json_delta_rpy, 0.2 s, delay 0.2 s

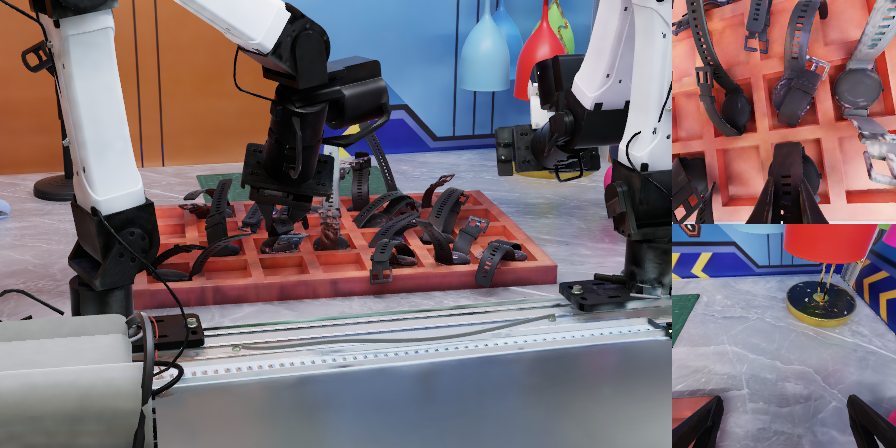R 374 -317 82, 91 -15 -40, -14 -99 4, 96. L 157 96 78, 48 6 -87, -18 -97 -17, 19. Camera -1071 299 471, 93 -21 -30, -22 -98 0

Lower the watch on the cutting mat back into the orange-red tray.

{"left": {"position": {"x": -2.7, "y": -1.9, "z": -8.0}, "rotation": {"roll": 0.2, "pitch": -0.1, "yaw": -0.8}, "grip": 0.15}}
